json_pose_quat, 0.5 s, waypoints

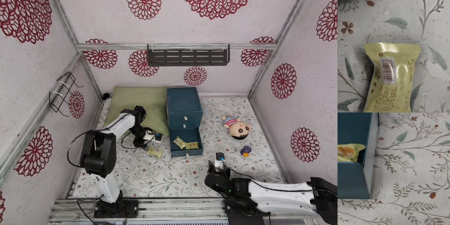R 193 -172 90, 89 5 -46, 6 -100 1, 35. L 302 171 93, -9 -34 -94, -96 27 0, 63. Camera -128 58 885, 64 0 -77, -1 -100 -1
{"right": {"position": [0.193, -0.172, 0.090], "rotation": [0.012, -0.854, -0.029, -0.519], "gripper": 0.035}, "left": {"position": [0.302, 0.171, 0.093], "rotation": [0.140, 0.595, -0.784, 0.108], "gripper": 0.063}}

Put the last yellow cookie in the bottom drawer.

{"right": {"position": [0.193, -0.172, 0.089], "gripper": 0.036}, "left": {"position": [0.297, 0.146, 0.022], "rotation": [0.138, 0.570, -0.803, 0.107], "gripper": 0.064}}
